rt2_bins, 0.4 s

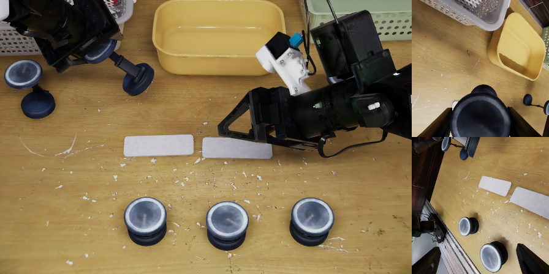R 217 -64 148, 22 76 -62, 40 -65 -65, 88. L 374 151 162, 47 -32 -83, 31 -81 49, 61. Camera -258 -1 726, 63 -1 -78, -1 -100 0

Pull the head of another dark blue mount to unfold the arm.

0 109 134 114 85 112 147 1 135 138 111 182 139 139 196
